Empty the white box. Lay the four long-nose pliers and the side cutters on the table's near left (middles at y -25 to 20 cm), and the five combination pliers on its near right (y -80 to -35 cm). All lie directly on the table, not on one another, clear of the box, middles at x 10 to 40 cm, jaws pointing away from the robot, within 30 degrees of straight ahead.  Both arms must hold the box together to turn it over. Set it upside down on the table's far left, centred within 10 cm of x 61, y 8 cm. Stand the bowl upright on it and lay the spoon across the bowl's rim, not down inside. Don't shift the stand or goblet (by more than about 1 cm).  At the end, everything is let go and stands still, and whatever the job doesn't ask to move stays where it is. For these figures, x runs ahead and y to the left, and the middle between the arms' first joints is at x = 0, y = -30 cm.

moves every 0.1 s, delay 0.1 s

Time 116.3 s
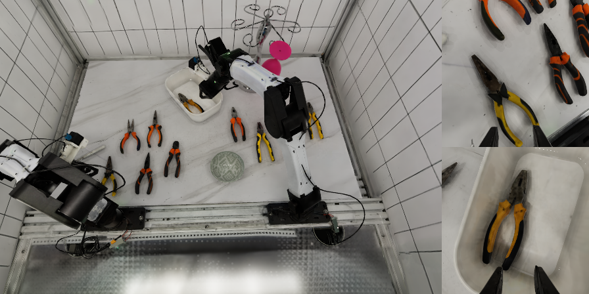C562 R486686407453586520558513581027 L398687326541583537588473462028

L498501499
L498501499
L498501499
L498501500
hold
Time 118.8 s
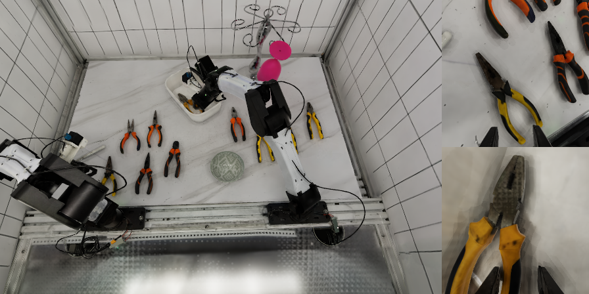C562 R477708411455587521558511581033 L397687326539585536589475462028

R494496504
R497497502
R500499502
hold
hold
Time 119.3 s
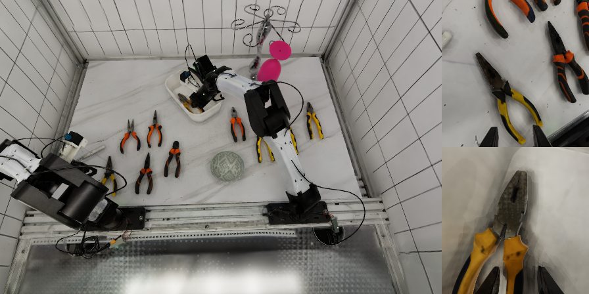C562 R475707412453586523558510581033 L397687326539585536589475462028

hold
hold
R500500499499500500467
R499499497499500500467
R500500498500500500485
R501500498500500499484
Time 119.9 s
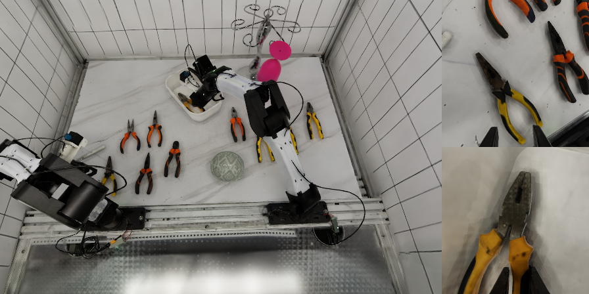C562 R475707412453585523557510581016 L397687326539585536589475462028

R500498498500500499484
R500495498
R501484498
R500473498
R500456498
R497440500
R496436500501499503490
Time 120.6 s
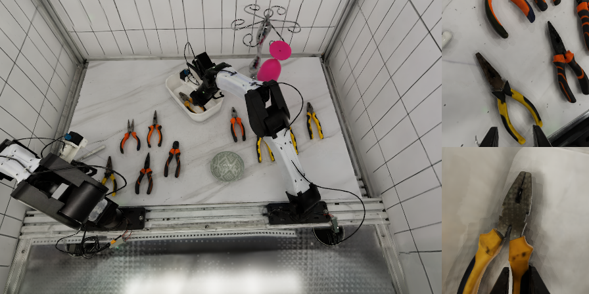C562 R476701412456587522559509581016 L397687326539585536589475462028

R497438498501499503490
R499457494
R501473492
R501485492
R499487494
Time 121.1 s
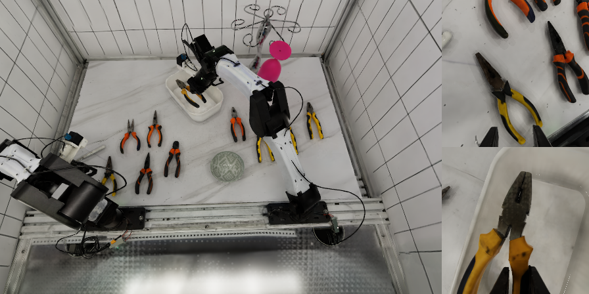C562 R476688413455587523559509581016 L397687326539585536589475462028

R497485498501499503490
R495484500502499503490
R495484500502499504490
R495484501502499504490
R495486500502499504490
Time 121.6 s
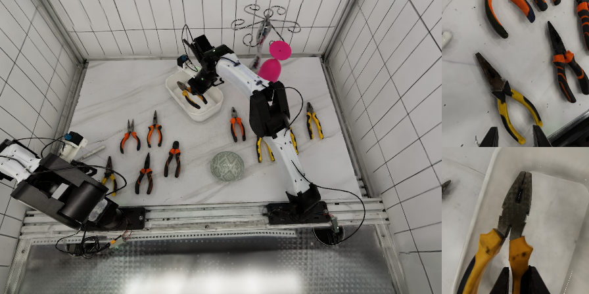C562 R476688412457588521559510580016 L397687326539585536589475462028

R495486500502499503490
R496488500502499503490
R496488500502499503490
R497490500
R498491500
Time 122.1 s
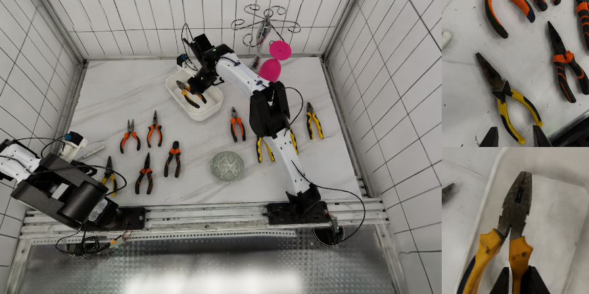C562 R475687412455587521558511581016 L397687326539585536589475462028

R499491501
R499492501
R499493501
R500496500
hold
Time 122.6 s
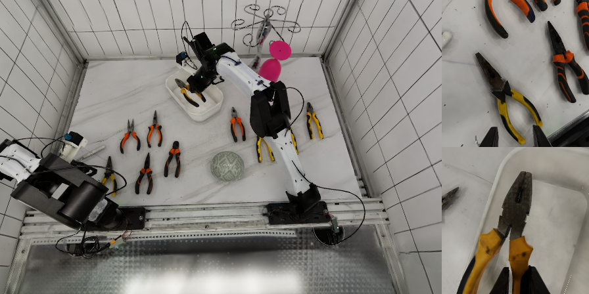C562 R475684412453586523558510581016 L397687326539585536589475462028

R501503499
R501505499
R501505499
R501505499
R501505499
R504500496
R507496493
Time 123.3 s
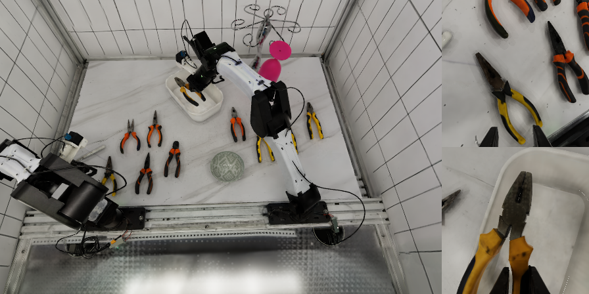C562 R475684412453585523558510581016 L397687326539585536589475462028

R519490485499503499490
R528481480501504500490
R545479473502508501490
R555479474505510502490
R566487473505513502490
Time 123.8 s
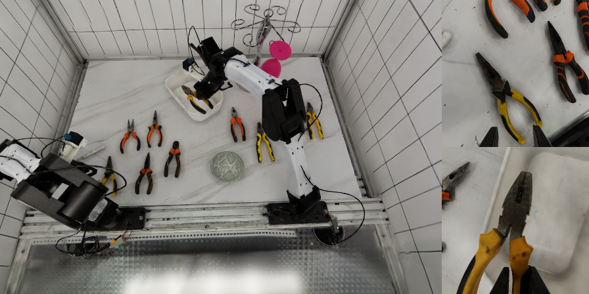C562 R487681398456587520560512579016 L397687326539585536589475462028

R571495475505515501490
R573502473505516501490
R573505472504516500490
R573506471504516500490
R573506471504515499490
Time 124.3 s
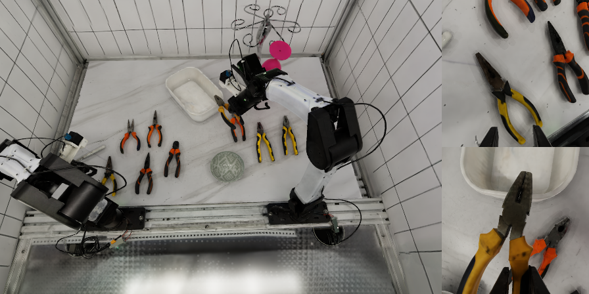C562 R518681382459586530574512566016 L397687326539585536589475462028

R573509469503514499490
R573511466502513498490
R572514463501512498490
R571516460500510499490
R570519457498509499490
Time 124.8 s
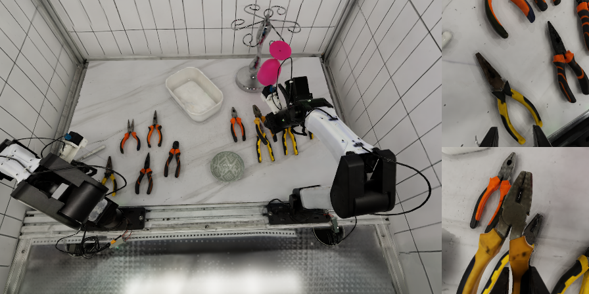C562 R550683368468584544588508547016 L397687326539585536589475462028

R569522454497508500490
R565524451496506500490
R562525449495504501490
R553526452495501502490
R546528455496499504490
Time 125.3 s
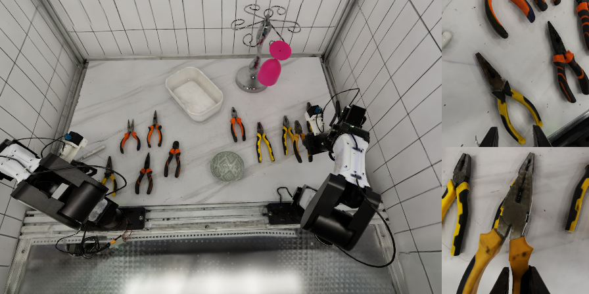C562 R583689351483585550597505525016 L397687326539585536589475462028

R529534465497496505490
R517537473498494506490
R502535485500493506490
R498531492501494505490
R494523497501495505490
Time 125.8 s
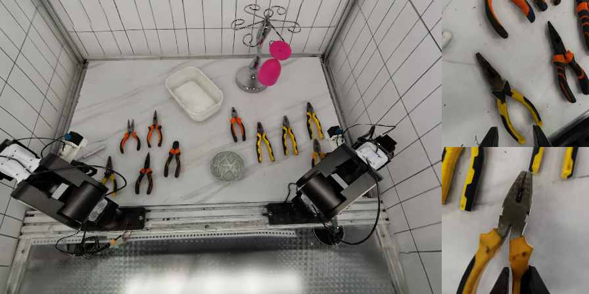C562 R595701342483586548597506524016 L397687326539585536589475462028

R493517499501497506490
R492511499500498506516
R491508498499499507516
R489507496499499508514
R488508493497499509500
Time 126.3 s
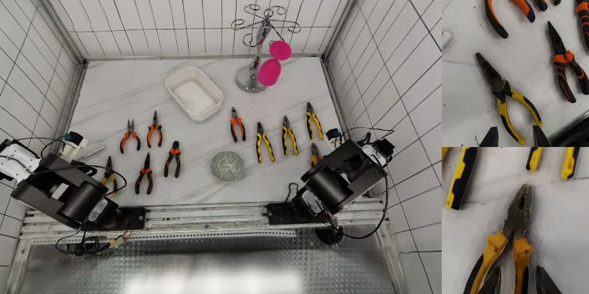C562 R596703343484584551596502527031 L397687326539585536589475462028

R488503490496500509500
R488498489495500509500
R489482489495500508500
R490467491496499506500
R482456496497499505500
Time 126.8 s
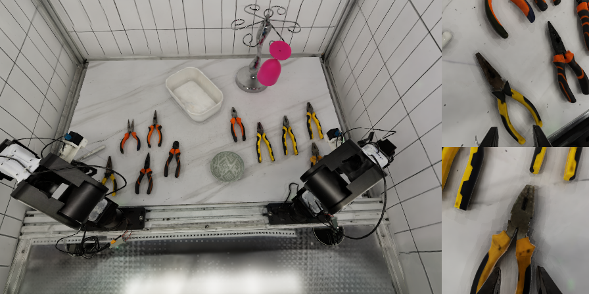C562 R596700343482584551596504527031 L397687326539585536589475462028

R470455499497498507500
R447467508497497509500
R432478516497497511500
R421489523498498511500
R421497526497501510500
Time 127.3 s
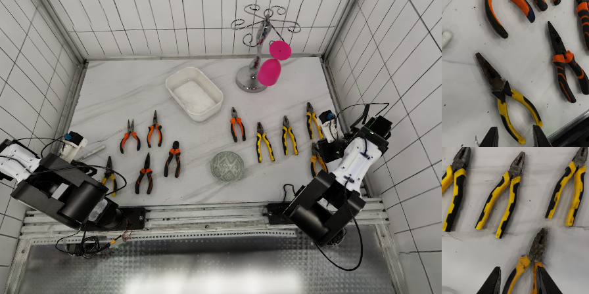C562 R577681351476579556591499541031 L397687326539585536589475462028

R426502531497505507513
R434500538498508504513
R440496545501511501507
R443493550503513500500
R442486557507512499500
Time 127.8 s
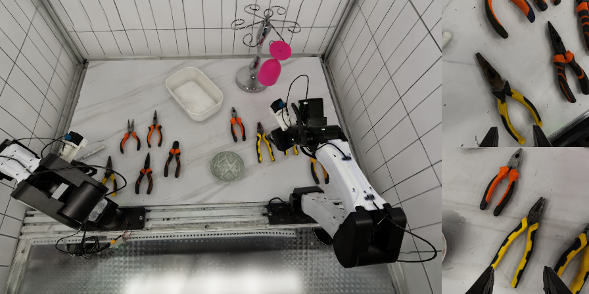C562 R544680359464578551584504554043 L397687326539585536589475462028

R439479562510511499500
R436478563512509499500
R433481562513507499500
R432488559512505499500
R431493558512503498500
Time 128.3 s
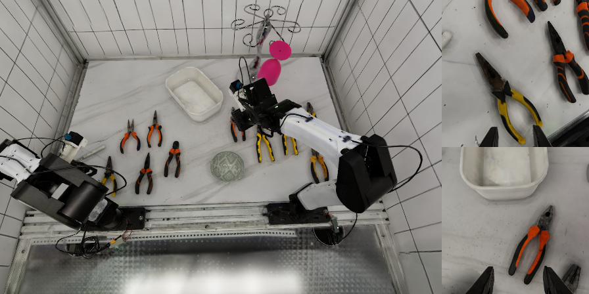C562 R510675378462574555582500557043 L397687326539585536589475462028

R430499557511502498500
R429505556511501498500
R429514554511501498500
R430521552511500498500
R436526548510500498500
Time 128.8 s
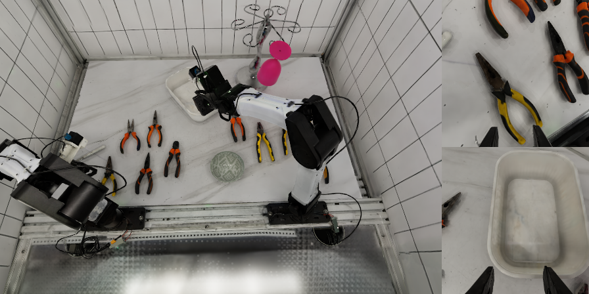C562 R478678395458568560578494562043 L397687326539585536589475462028

R441528544510500498500
R457524536508501497500
R469520529507501497500
R486514519505502496500
R496511513504503497500
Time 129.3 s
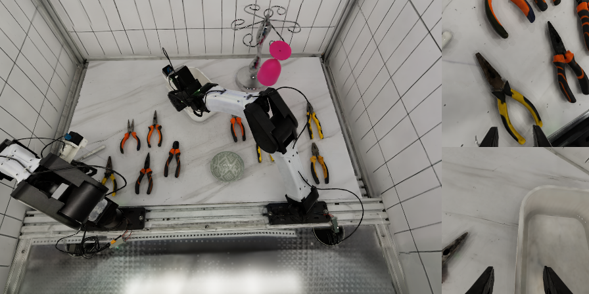C562 R460685405455564562576491565043 L397687326539585536589475462028

R502510509503504496500
R502511508503504496500
R502512508503504496500
R502512508502503496500
R501511506502503497500
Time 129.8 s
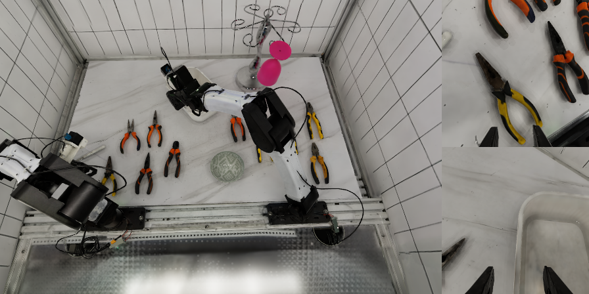C562 R459685407456563564576489564043 L397687326539585536589475462028

R502508504501502498500
R501503502
hold
hold
hold
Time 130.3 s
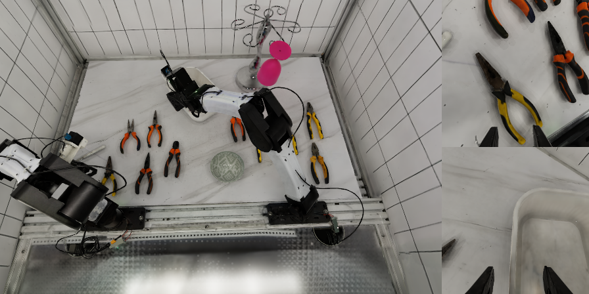C562 R460687408459563566578486562043 L397687326539585536589475462028

hold
R497504502
R495507505
R490514512499498500500
R487520517
R488521518
R491520517
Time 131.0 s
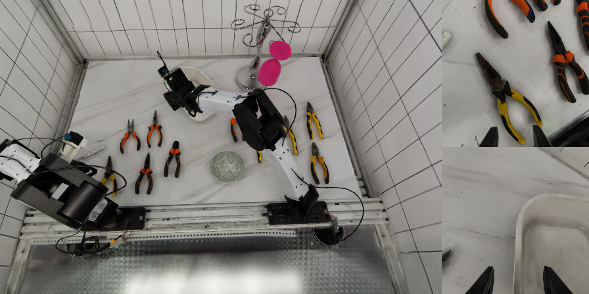C562 R455692412458562566577486562043 L397687326539585536589475462028

R495513511
R498506508
R502502505
R504501503
R505502502
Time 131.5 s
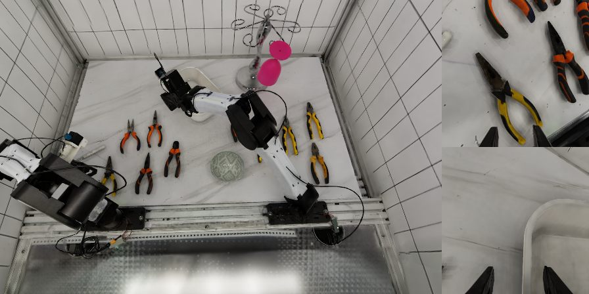C562 R452695415457562566577486563043 L397687326539585536589475462028

R505504502
R505504502
R504504501
R503503500
R500502499
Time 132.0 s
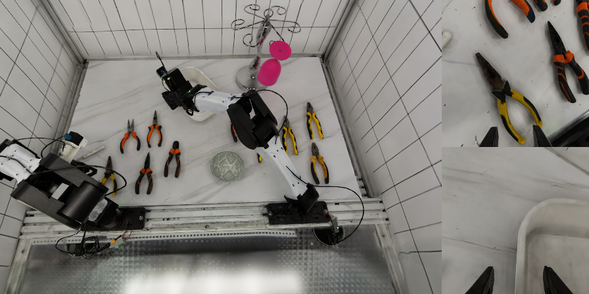C562 R453696416458563565577487563043 L397687326539585536589475462028

R499501498
hold
hold
hold
R500500501501500500460 L505498504500500497500
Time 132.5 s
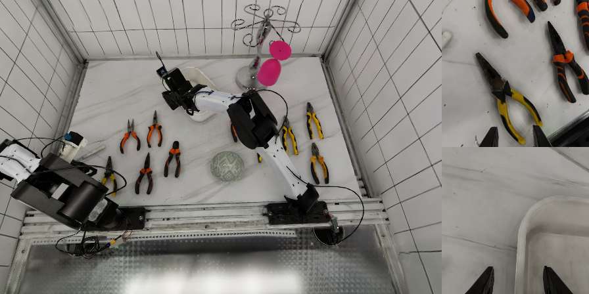C562 R453696416458563565576487563043 L397687326539585536589475462028

R499500501501500500460 L509496508499500494500
R499500502501500500478 L521490519498499486500
R499500502500500500494 L529485527496497480500
R499500502500500500494 L541478539495494472500
R499500501500500500494 L548474545493492467500
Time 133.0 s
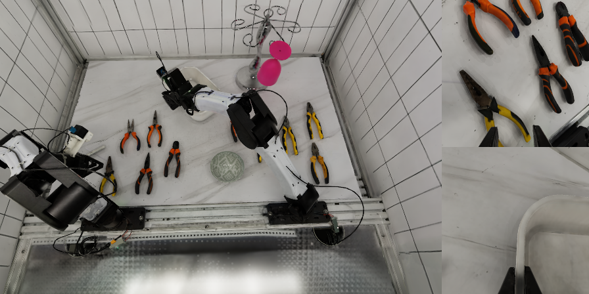C562 R453696416457563564576487564007 L405684334554578532582460459029

R500498500 L553471551492490463540
R500495501 L553469554491489461540
R501486500 L550468556492488462540
R501476500 L547468557493488462525
R505464496500495499494 L542469554495489466516
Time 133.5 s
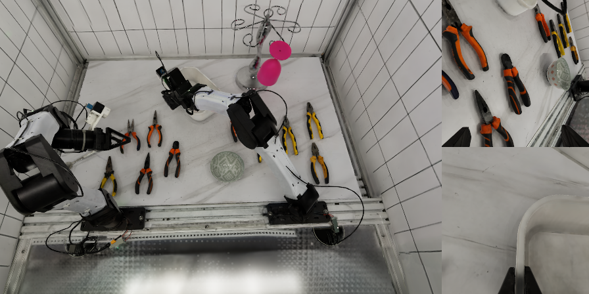C562 R453696415458564564576487564007 L426676350580554527560426469083

R509452493500491498494 L537470551496490468500
R518443484500483496494 L530474545497492472500
R527434477500476495494 L525478538497494475500
R534432466500467496494 L519479533499495480500
R539440456500460496494 L517479530501496483500
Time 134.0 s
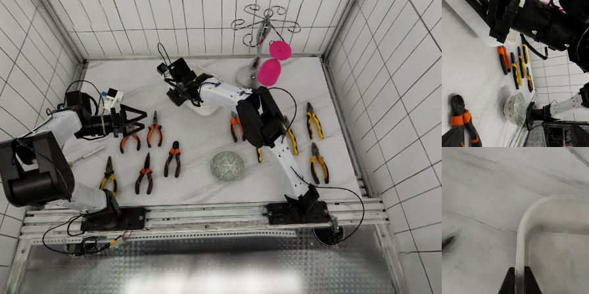C562 R460684411452571551562486578007 L441670365592525531531406484092

R539453447499456497494 L515477528504497485500
R537462441499453499494 L514476526505497487500
R533465436501451505494 L513475526506497487500
R531464433502449510494 L514477525506497488500
R528461432505450517494 L516477525506497487500
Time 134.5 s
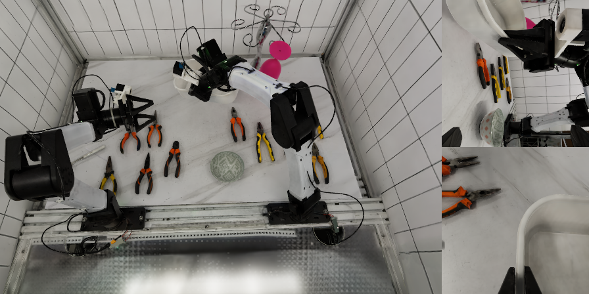C562 R476674397436574523522488597007 L447667372594512533516402490092

R525458433507452522494 L518474525507496487500
R520460437508457525494 L518474524507495488500
R515461442509462527494 L518473523508493489500
R509466454508470524494 L515473520509493491500
R506470462506477521494 L512474519510492493500
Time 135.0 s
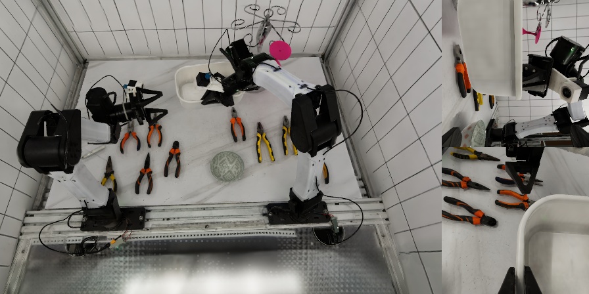C562 R487665380418556488475483595007 L456665379595500531501400495092

R503474472504485516494 L505477516510492495500
R502478478503491512494 L501481513510493497500
R501480482501494508494 L498485511509493498500
R501480485501496507494 L497487510508494498500
R501480487501497506494 L497489509508494498500
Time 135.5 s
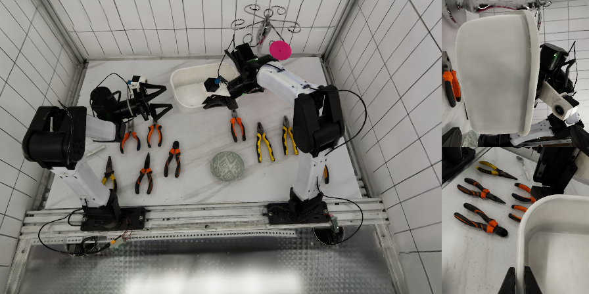C562 R488664376415549481467478592007 L459662381595497532499400492092

R501480488501497506494 L497489509508494498500
R501483490500498505494 L497489509508494499500
R500490493499498503494 L498490507507495499500
R500499496 L499491505506497499500
R501503499 L499494502505498500500
